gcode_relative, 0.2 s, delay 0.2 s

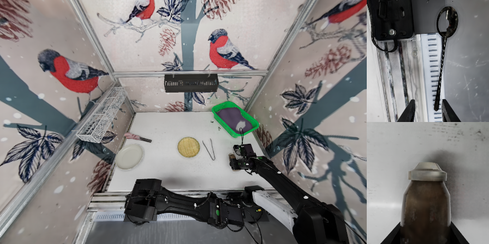R 195 -290 42, 29 1 -96, 5 -100 0, 58. L -54 -109 78, -1 -30 -95, -100 8 -2, 37. Camera -52 63 795, 64 0 -77, -1 -100 -1

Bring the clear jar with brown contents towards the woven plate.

T1 G91 G1 X-0.6 Y1.5 Z-4.2 A-0.1 B0.1 C0.3 S17.3
T2 G91 G1 X-4.8 Y-3.7 Z-0.6 A0.5 B-0.2 C-1.5 S38.0
